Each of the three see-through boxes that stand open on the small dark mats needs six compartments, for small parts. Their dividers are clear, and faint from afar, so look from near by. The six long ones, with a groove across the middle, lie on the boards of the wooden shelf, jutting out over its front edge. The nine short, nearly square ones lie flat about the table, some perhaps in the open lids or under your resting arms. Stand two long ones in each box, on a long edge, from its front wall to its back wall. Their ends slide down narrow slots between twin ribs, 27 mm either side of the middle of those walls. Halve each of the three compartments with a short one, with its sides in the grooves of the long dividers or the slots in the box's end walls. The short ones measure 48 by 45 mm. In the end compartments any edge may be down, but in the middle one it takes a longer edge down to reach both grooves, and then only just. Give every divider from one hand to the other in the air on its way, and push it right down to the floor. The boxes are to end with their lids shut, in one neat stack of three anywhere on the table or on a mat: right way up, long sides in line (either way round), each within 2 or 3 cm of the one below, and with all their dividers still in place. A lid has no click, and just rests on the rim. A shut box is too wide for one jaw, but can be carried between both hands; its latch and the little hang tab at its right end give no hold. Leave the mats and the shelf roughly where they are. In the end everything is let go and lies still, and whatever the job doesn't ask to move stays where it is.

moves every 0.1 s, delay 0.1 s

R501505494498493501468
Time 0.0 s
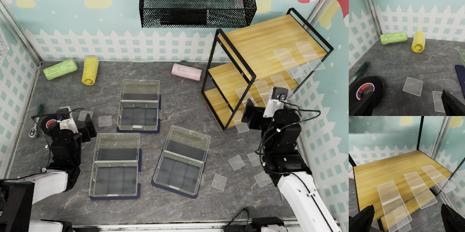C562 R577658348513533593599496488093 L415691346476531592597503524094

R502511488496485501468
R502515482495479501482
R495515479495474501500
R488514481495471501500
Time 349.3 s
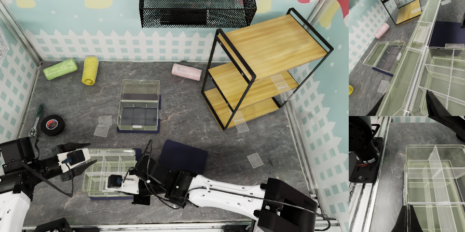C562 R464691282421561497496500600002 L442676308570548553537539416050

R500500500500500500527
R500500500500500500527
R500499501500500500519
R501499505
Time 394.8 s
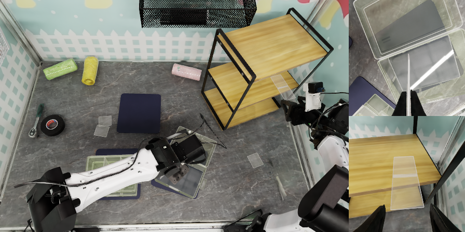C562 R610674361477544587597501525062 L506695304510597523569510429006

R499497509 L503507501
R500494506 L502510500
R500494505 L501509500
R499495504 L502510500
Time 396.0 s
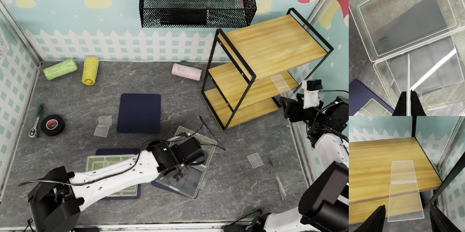C562 R609674364478542588597501524062 L506698304510597524569510429006

L501504500
L501503499
hold
hold
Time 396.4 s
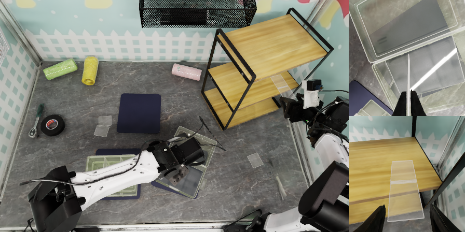C562 R609674364478542588597501524062 L506699304510597524569510429006

hold
hold
R500501499499500499460 L501500498500494498494
R500501499500500499460 L502500497499486496494
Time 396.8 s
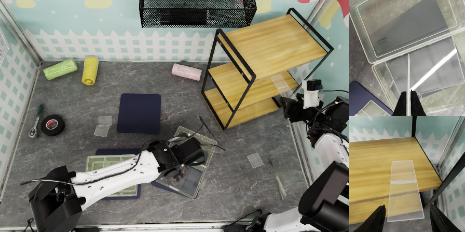C562 R609674364478542588597501524053 L506699304511596524569510429006

R500501499500499499460 L502501497498480494494
R500501499499500500460 L501500498497475493494
R500501499499500500460 L501501498497474493494
L501501498497473493494
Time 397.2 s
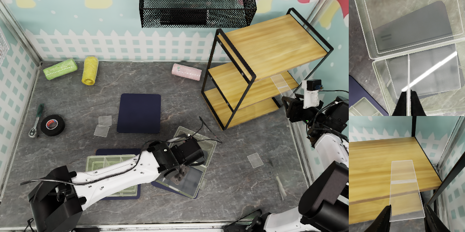C562 R609674364478542588597501524045 L506700304511596524581506441006

L501500498498480495494
L501500498498487497494
L500500498499492498494
L500500498500495499494
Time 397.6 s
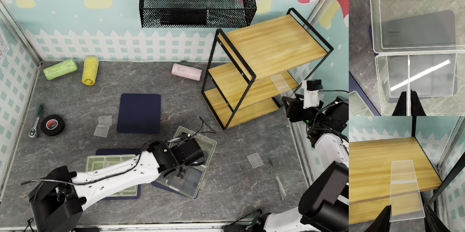C562 R609674364478542588597500524045 L506700304511596524590501457006

L500500498500497499494
hold
hold
hold
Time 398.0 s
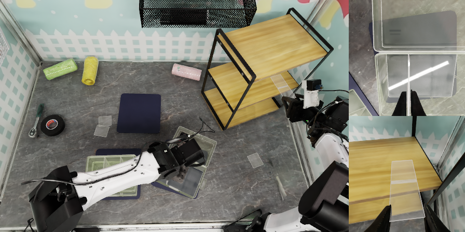C562 R609674364478542588597501524045 L506700304511596524591500459006

L500498500
L500498501
L500498501
L500498501
L500498501
L501495500
L502492500
L502492500
L502492501
L502493501
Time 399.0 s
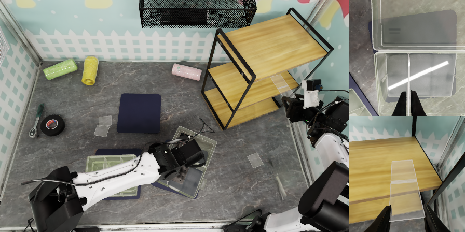C562 R609674364478542588597501524045 L506700304511596524591500459006

L502493501
L502493501
L502493501
L501494501
L501496501
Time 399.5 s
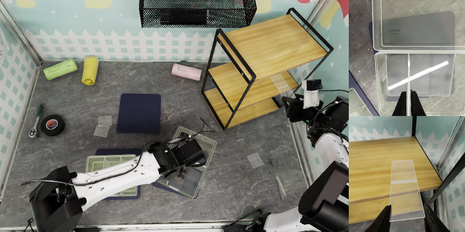C562 R609674364478542588597501524045 L507699304511596524591500459006

L500498500
L500498500
hold
hold
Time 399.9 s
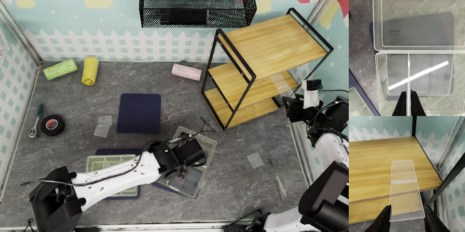C562 R609674364478542588597501524045 L507699304511596524591500459006

L500501501
L500502501
L500502501
L500502501
L500502501
L500502501
L500502500
L500502500
L499503500
L499503500
L499502499
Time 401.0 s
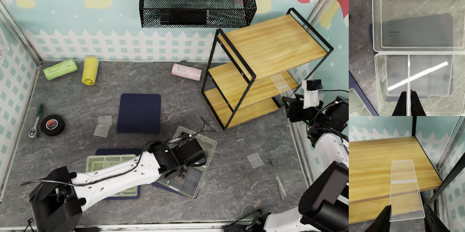C562 R609674364478542588597501524045 L507699304511596525591500459006

hold
hold
L499502500
L499502500
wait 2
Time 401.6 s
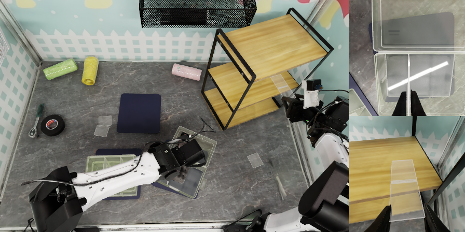C562 R609674364478542588597501524045 L507700304511596524591500459006

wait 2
L500502500
L500504500
L500506500
L500507500
L501508501
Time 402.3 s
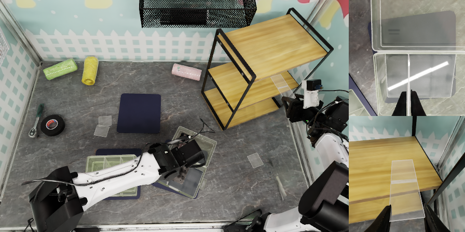C562 R609674364478542588597501524045 L507701304511596525591500459006

L501509501
L501508501
L501507500
L501505500
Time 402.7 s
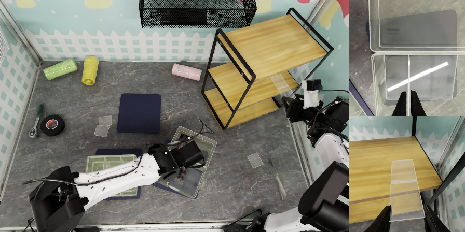C562 R609674364478542588597501524045 L507702304512596525591499459006

L501504500
L500505500
L500505500
L500505500
L500504500
L500504499
L500504499
L500504499
L499503500
L499503500
L499503500
L499502500
L499502500
L498502500
L498503500
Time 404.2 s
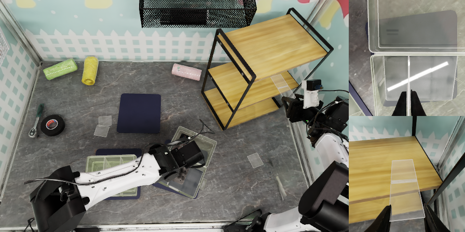C562 R609674364478542588597501524044 L507702304512596525591499459007

L498504500
L499505500
L500506499
L500506499
L499506499
L499506500
L499506500
L499506499
L499506499
L499506499
L499506499
L499506499
L499506499
L499506500
L499506500
L499506500
L500501499
L501495499
L501492499
L500490499
L499488499
L498486499
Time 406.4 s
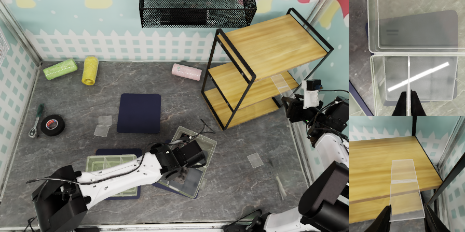C562 R609674364478542588597501524044 L507702304511596524591500459007

L498486499
L500486499
L501485500
L501485500
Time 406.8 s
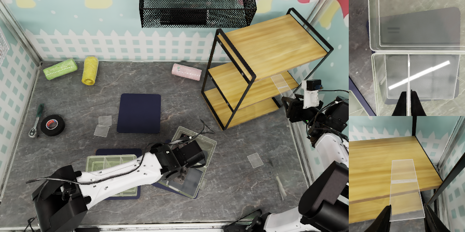C562 R609674364478542588597501524044 L507702304509597524591501459007

L501486501
L501486501
L501487500
L501488500
L502489500
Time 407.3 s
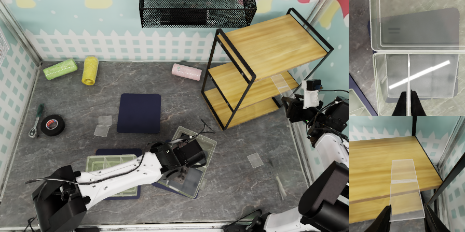C562 R609674364478542588597501524044 L507701304509597523591501459007

L501490501
L502492501
L502495501
L502499500
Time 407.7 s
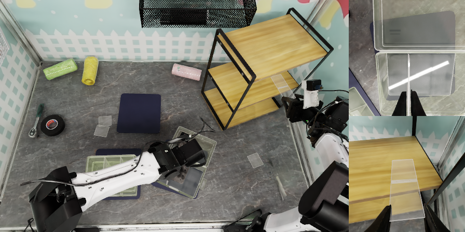C562 R609674364478542588597501524044 L507699304511596524591500459007

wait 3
L501502500
L501502500
L501502500
L500502500
L500503499
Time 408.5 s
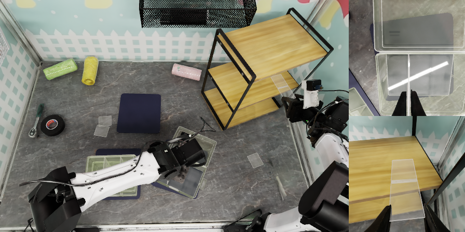C562 R609674364478542588597501524044 L507699304511596525591500459007

L499503499
L499503499
L499503499
L499502499
L499502499
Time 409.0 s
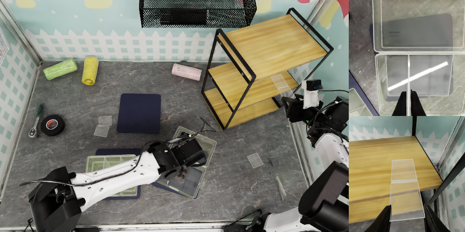C562 R609674364478542588597501524044 L507699304511596525591500459007

L499502499
hold
hold
hold
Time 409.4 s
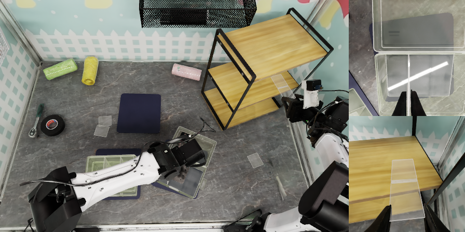C562 R609674364478542588597501524044 L507699304511596525591500459007

hold
L499503500
L499507500
L499506500
L500507500
L502507501
L501508501
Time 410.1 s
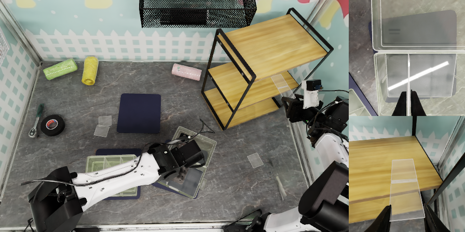C562 R609674364478542588597501524044 L506701304511596525591500459007

L501509501
L501508501
L501507501
L501505501
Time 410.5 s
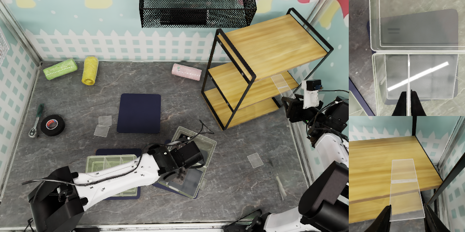C562 R609674364478543588597501524044 L507702304512596525591500459007

L501505500
L500505500
L500505500
L500505500
L500505500
L500505500
L500504500
